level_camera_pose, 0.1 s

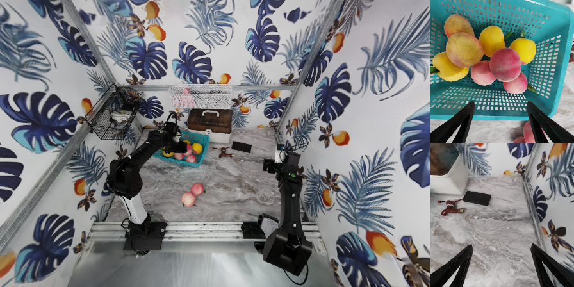R 317 689 424, 5 66 75, 100 1 -8, 93. L -228 744 547, 15 93 33, 99 -12 -10, 84. Camera 895, 0 78 63, 100 0 0
R579672356505566575600501492093 L443686387515593533599488490084

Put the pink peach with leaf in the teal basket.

R579672356505566575600500492093 L451687368507599515597497477090
